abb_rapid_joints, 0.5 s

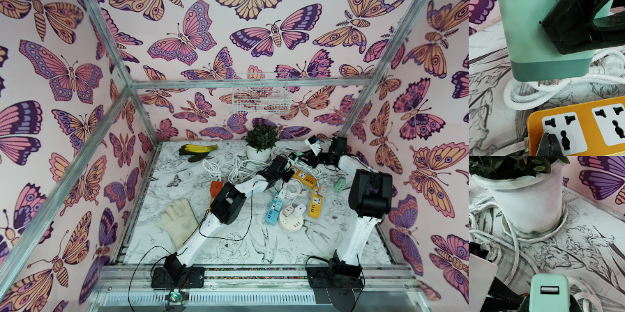R joints -10 121 88 -18 -52 -36, 519 -261 122, 51 72 -47, 76 -64 -13, 27. L joints -46 157 129 0 5 2, 495 -219 43, 55 -69 -47, -78 -63 0, 0. Camera -122 71 898, 64 1 -77, 0 -100 -1
T_ROB_R: MoveAbsJ [-9.6,120.6,87.7,-18.4,-52.0,-36.2], vmax, fine, tool0;
T_ROB_R: g_MoveTo 26.7;
T_ROB_L: MoveAbsJ [-46.0,156.8,128.5,0.2,5.3,2.5], vmax, fine, tool0;
T_ROB_L: g_MoveTo 0.0;

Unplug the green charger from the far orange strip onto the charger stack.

T_ROB_R: MoveAbsJ [-13.8,117.1,99.6,-47.5,-39.7,-51.9], vmax, fine, tool0;
T_ROB_R: g_MoveTo 0.0;
T_ROB_L: MoveAbsJ [-46.1,152.9,127.4,-0.6,5.1,2.7], vmax, fine, tool0;
